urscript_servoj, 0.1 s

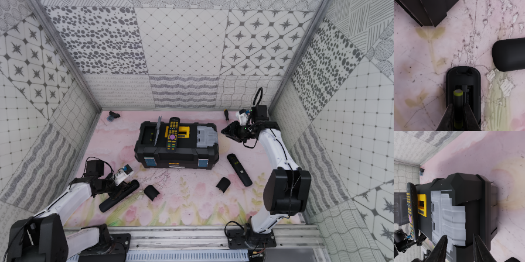R joints -4 96 83 -45 -41 20, 411 -221 213, 42 63 -65, -4 -70 -71, 30. L joints 6 70 30 -31 23 53, 233 262 42, 31 -37 -87, -76 -65 0, 9. Camera -86 -51 896, 60 -4 -80, -3 -100 2
servoj([-0.0750, 1.6761, 1.4409, -0.7936, -0.7218, 0.3510]) # right
rq_move(172) # right
servoj([0.0993, 1.2283, 0.5197, -0.5389, 0.3973, 0.9192]) # left
rq_move(229) # left

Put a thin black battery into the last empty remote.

rq_move(173) # right
servoj([0.0994, 1.2292, 0.5076, -0.5284, 0.3960, 0.9223]) # left
rq_move(197) # left
